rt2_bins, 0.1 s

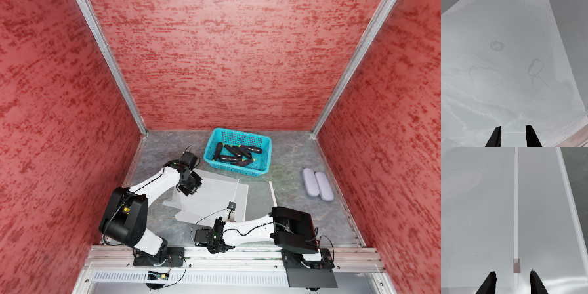R 142 21 39, 65 -13 -75, -26 -96 -6, 29. L 280 169 79, 17 -25 -95, 70 -65 29, 20. Camera -116 49 880, 64 1 -77, 1 -100 0

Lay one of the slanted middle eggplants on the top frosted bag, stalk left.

0 129 128 134 133 127 128 171 129 132 129 131 126 126 193
